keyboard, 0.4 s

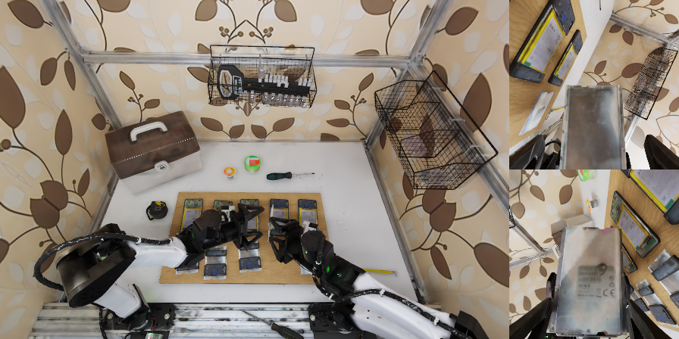R 61 731 335, -63 34 70, -1 89 -45, 71. L 20 743 367, 87 24 43, 4 -90 44, 90. Camera 894, 1 79 61, 100 -1 0

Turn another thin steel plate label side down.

R> f1 x5 L> r1
